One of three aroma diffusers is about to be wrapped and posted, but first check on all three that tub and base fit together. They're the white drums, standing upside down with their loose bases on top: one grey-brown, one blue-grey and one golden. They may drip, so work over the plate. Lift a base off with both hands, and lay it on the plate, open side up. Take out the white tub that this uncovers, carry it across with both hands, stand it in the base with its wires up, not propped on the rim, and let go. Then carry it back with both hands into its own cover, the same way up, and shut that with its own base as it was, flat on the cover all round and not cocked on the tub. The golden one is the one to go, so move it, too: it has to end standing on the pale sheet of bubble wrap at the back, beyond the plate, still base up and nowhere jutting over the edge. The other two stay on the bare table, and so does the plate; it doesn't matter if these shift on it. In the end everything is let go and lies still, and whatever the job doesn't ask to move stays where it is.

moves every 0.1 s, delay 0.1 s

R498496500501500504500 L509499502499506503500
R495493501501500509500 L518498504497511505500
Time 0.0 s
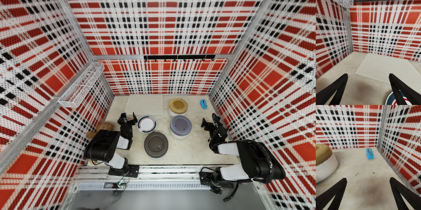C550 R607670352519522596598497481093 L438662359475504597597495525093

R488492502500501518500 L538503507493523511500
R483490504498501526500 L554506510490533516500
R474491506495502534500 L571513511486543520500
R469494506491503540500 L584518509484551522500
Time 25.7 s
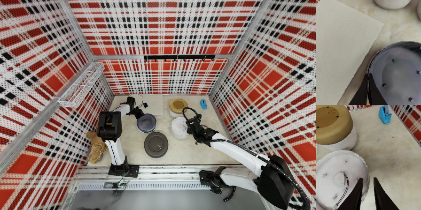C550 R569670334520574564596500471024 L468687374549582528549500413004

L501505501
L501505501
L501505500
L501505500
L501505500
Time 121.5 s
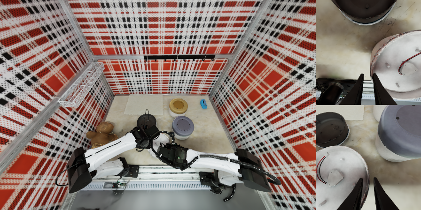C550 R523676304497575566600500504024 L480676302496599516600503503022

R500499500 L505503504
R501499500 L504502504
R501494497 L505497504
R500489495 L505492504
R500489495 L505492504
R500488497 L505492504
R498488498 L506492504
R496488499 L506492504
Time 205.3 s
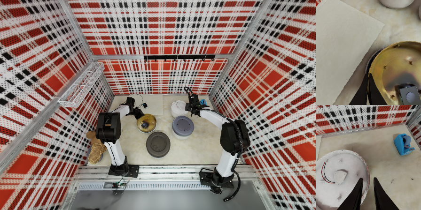C550 R573671385512573567598500483024 L467687372549582530552500415004

L499505505503500500497
L499500506503500500497
L499498506503500500497
L499498505503500500497
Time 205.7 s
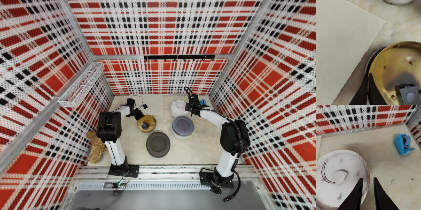C550 R573671385512573567598500483024 L467689372549582530552500415004

L500498505503500500497
L499498505503500500497
L499498505
L499499503
L499499502
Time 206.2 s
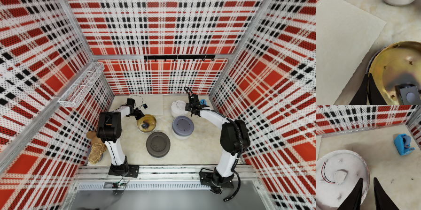C550 R573671385512573567598500483024 L467689373549581532552502415004

hold
hold
hold
hold
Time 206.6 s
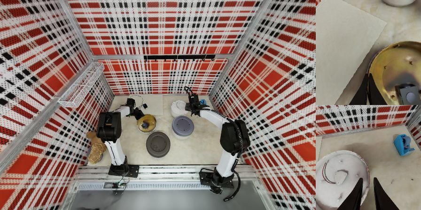C550 R573670386512573568598500483024 L467689373549581532552502415004

hold
L500500500500500501521
L500500499500500501521
L500492499500500501516
R501500499 L500485499
L499476499
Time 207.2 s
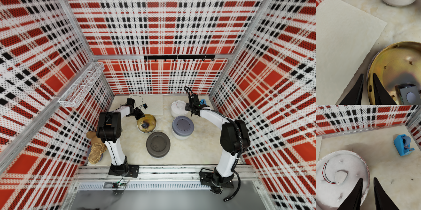C550 R573670386512573568598500483024 L467689373549581532552502415022

L499467500500499501500
L503461503500496502500
R500500498499501500500 L507458504499494503500
L521462510499489506500
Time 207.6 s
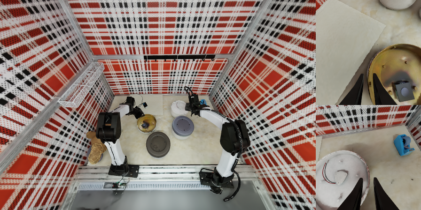C550 R573670386512573568598500483024 L467684374548582531553501415022

L534467515498485507500
L553473519499479508500
R501499499500502501500 L562476525501473507500
L567482528503466504500
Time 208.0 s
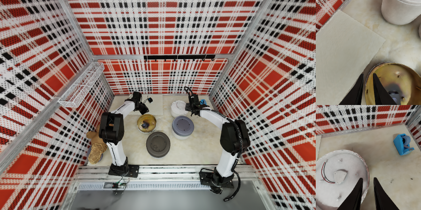C550 R573671385512573567598500482024 L481675379540584536560506420022

L568488530506462501500
R500499499500502500500 L568486532510458496500
L569480534515457492500
L566475533518458486500
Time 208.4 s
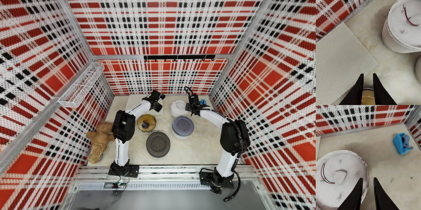C550 R574671385513573567598500480024 L507672385527583549578510439022

R499500499 L562473530520460482500
R498500499499501500500 L548478524518467482500
R498500499 L538482520516473483500
R498500499 L521490515511481488500
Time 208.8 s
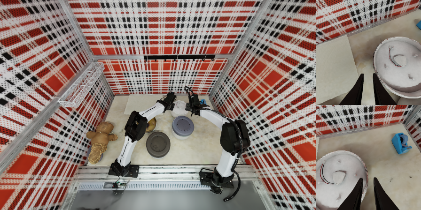C550 R574670385514573566598500479024 L529670391520572567593507464022

R498502498 L512494512508487492500
R498502498 L503496511506490495500
R499502499 L501496509506493496500
R500502499 L501495507505494497500
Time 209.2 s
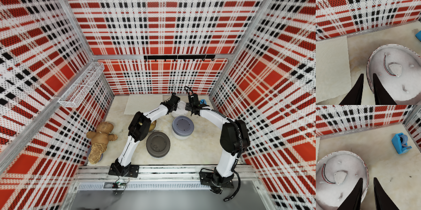C550 R573670385514573566598500479024 L533671393518567572596502473022

L501496505504495498500
L500498503503495499500
L499499503503496500500
L499499503503496500500
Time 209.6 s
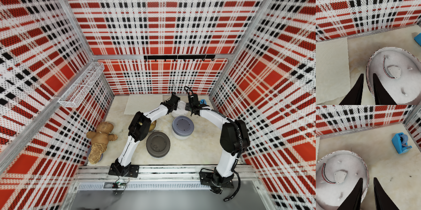C550 R573670385514574566598500479024 L534670393519566573597501474022

L498500503502496500500
L498501502502496500500
L498502501
hold
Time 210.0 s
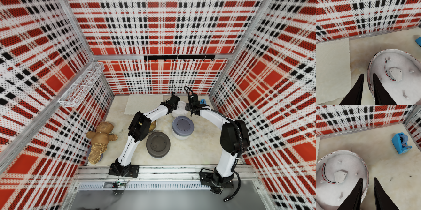C550 R573670385514574566598500479024 L533669395517564575597501477022

hold
hold
L502501499
L502501499
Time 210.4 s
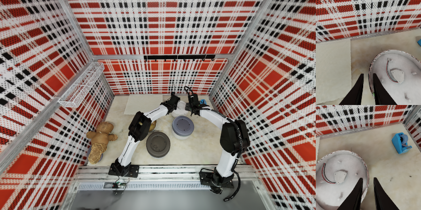C550 R573670385514574566598500479024 L532670395515563576598501479022

hold
hold
L501498499
L501498499
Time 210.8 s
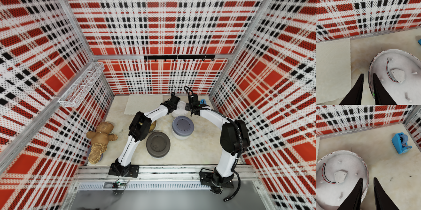C550 R573670385514574566598500479024 L533670395515564576598502479022

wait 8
R499504500 L501501499
R499506500 L502504499500501499500
R499512500 L502509498
R499517500 L502515498
R499518501 L501516499
R498517501 L502513500
R498512503 L503509501
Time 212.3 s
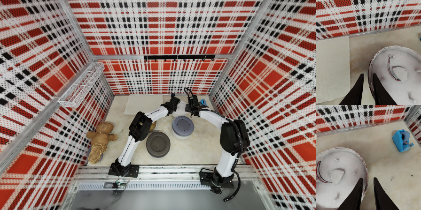C550 R574673384515574566598500479024 L532674394515564575598502478022

R498509503 L503506501
R498506503 L502505501
R498506502 L502506501
R498506501 L502507500
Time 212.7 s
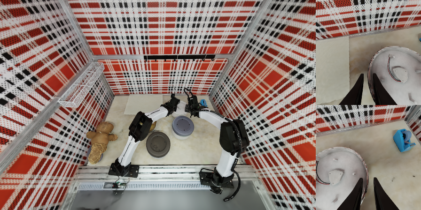C550 R573674384514574566598500479024 L533674394516563576598501478022

R499507501 L502507500
R499506501 L501507500
R499505500 L500506500
R499502500 L500503500
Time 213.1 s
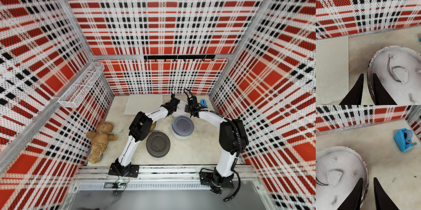C550 R573676384514574566598500479024 L533675394516563576598501478022

hold
hold
hold
R499499500500500500476 L500499500500500501477
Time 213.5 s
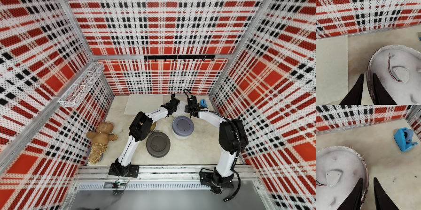C550 R573676384515574566598500479024 L533676394517564575597501478022

R499499500500500500476 L500500500500500501477
R500499500500500500492 L499500500500500501491
R502500500 L498500501
R502500500 L498500501
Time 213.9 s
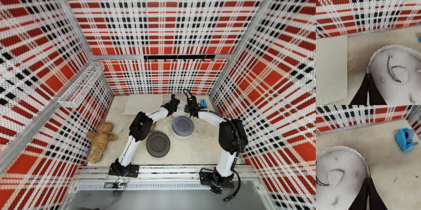C550 R573676384514573566598500479004 L534676394517563575597500478003

R502500500
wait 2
R500491499 L499491499
R500482497499500500497 L499482498499500500498
R500471499 L499471498
R500461500 L499462500501500499498
R501464501 L500465500
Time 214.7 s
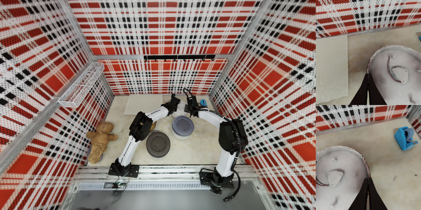C550 R572675384514575564598500478004 L534674394516565574598501478003

R501471500503500499497 L500471500503500498498
R501478500503499500497 L499477499503500498498
R500479500504499500497 L499478499503500498498
R501478500504499500497 L499478500503500498498
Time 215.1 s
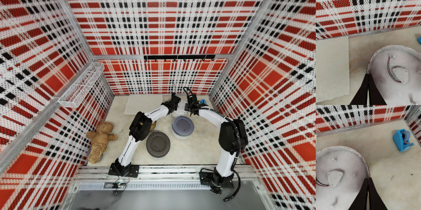C550 R572672384515576563597499478004 L534671394516566574598501478003

R500478500504499500497 L499478500503500498498
R500478500504499500497 L499478500503500498498
R500480501504499500497 L499479500503500498498
R500485503504499500497 L500484501
R499492504 L500491501
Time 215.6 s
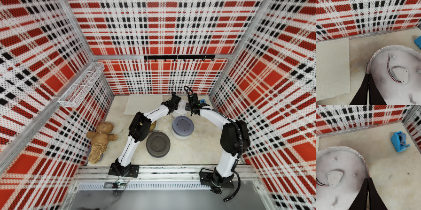C550 R573668383515575565597499478004 L534667393517564575598500478003

R498498504 L500497502
R498500504
R498500504
R498500504
R498500503
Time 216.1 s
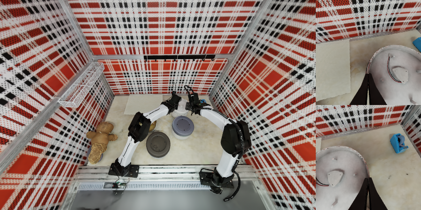C550 R573666383515574566598500478004 L534666393517563576598500478003

R498501503
R499501502
R498502502
R498502502
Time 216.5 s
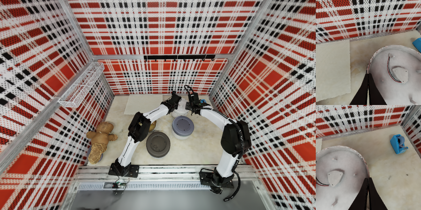C550 R573666384515573566598500478004 L534666393517563576598500478003

R499502501
R499502501
R499503501 L500502499
R499503500 L500502499
R499503500 L501502499
R499503500 L501502499
R500499499 L500498498
R500494498498500500497 L499494498499501501498
R501483498 L499483497
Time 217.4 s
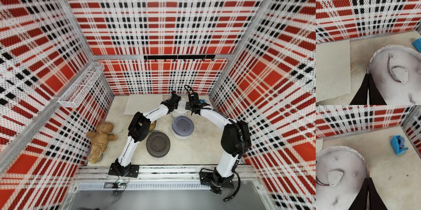C550 R573666384515573567598500478004 L534665394517563576598500478003

R501474497 L499473497499501502498
R501468496 L499466496
R501467494 L500465494
R497471491 L496470491498500502498
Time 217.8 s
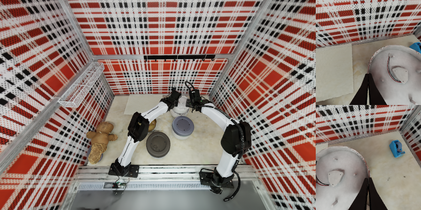C550 R572657386514572568598501479004 L533656395517562577598500479003

R493477489497501500497 L492476489498500501498
R482490486496500500497 L480489484498498501498
R472497484497499500497 L470496481498497501498
R459502482497498499497 L456501477498496501498
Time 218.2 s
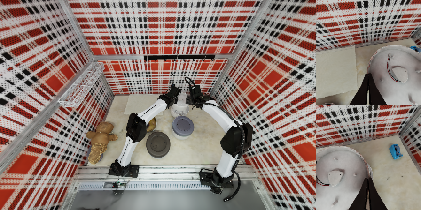C550 R568649385512572568598502481004 L529648394515562577598500480003

R453502482498497499497 L450503476499495500498
R449502481498497498497 L446503474499494499498
R448503481498497498497 L445505474499494499498
R449505480498497497497 L446507472499494500498
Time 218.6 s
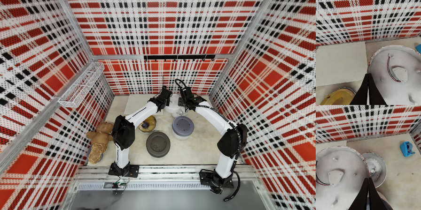C550 R550648380505572569599503489004 L510647386509563577599501487003

R450506479498497497497 L447508471499494500498
R452506477498497497497 L449508470499494500498
R453506476498497497497 L449508469499495500498
R453506475497498497497 L451509467499495500498
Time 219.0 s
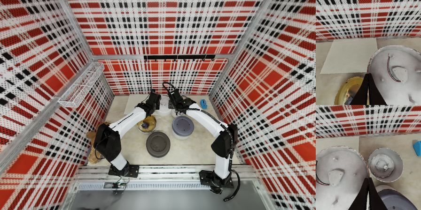C550 R530648374499572569600503498004 L490646376502563578600501496003

R453506474497498496497 L451509466499495500498
R455507472497498496497 L452510466498496500498
R456509470497498497497 L454511465498496500498
R461515471497499497497 L459517466498497500498
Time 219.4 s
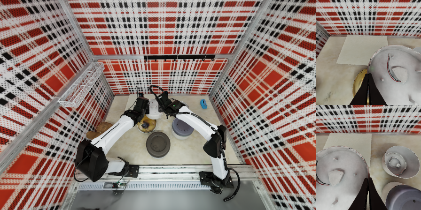C550 R511647366493571570600503507004 L471646365495562579600501505003

R463522473497499497497 L464523468498497500498
R472532478497500497497 L474532475
R480537483497501498497 L482537482498500500498
R492539490498503498497 L492539491
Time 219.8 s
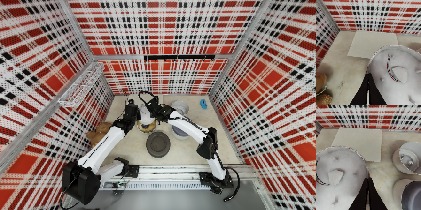C550 R496651358489572568599503514004 L456650354490562578599500512003

R499540494499503498497 L499539497
R504534497499504498497 L503533500499502501498
R506527499500504498497 L505526501
R508517500500504497497 L506516503
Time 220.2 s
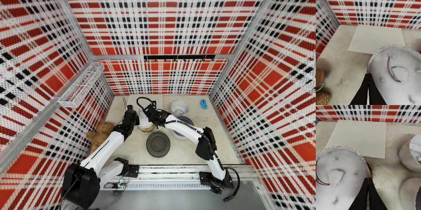C550 R493661356488573567599503515004 L453660351490563577599500513003

R509512499500504497497 L505512503
R509509499500504497497 L506509503
R510509499500504497497 L506509502
R510510499499504497497 L506510502
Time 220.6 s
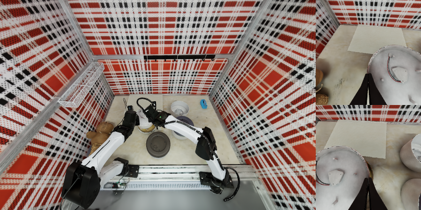C550 R493662356488573567599503514004 L453661352489562577599501513003

R510510499499504497497 L506510501
R509508498499503497497 L506509501
R507506498499502497497 L504506500
R506503499 L503503500
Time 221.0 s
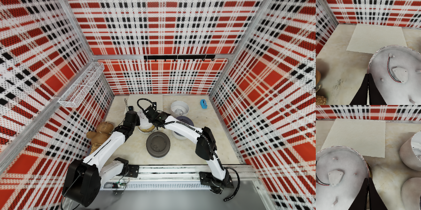C550 R494664356489573567599503513004 L454663352490563577599501512003

R505500500
R504501499
R503501499
R502500499
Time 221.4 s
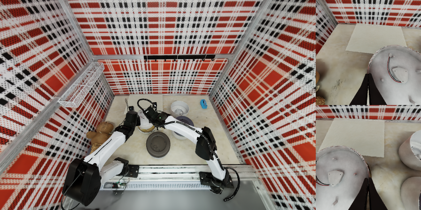C550 R495665356491574567599502512004 L455664352490563577599501512003

R502500499
R502500499
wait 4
R502499499 L500499500
R502501499 L501501500
R503503499501500499497 L501503500
R502507499 L501507500
R502509500 L501509501
R501508501 L500508501
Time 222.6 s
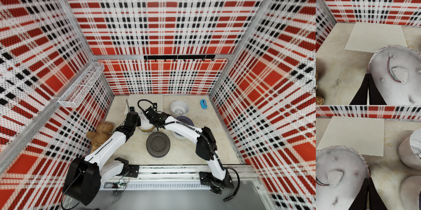C550 R495667355492574567599501511004 L455666352491564576599501512003

R501506502 L499505502
R500503502 L499502502
R500501502 L499501503
R499503502 L499503503
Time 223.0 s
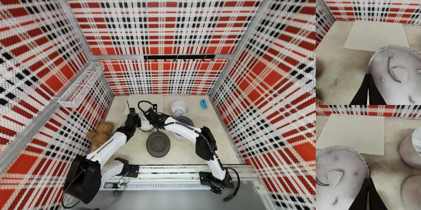C550 R495669355492574566599500512004 L455668351491564576599500511003

R499506502 L499506503
R500507502 L498507503
R500508502 L498507502
R499505502 L498504502
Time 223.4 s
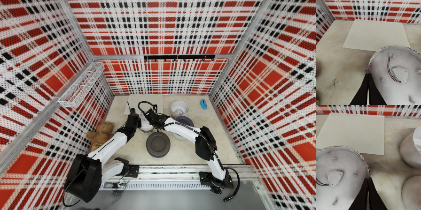C550 R496671355492574567599500511004 L456670351491564576599500511003

R499502502 L498501502
R499499502 L498499503
R499499502 L498499503
R499499502 L498499502
R498499501 L498499502
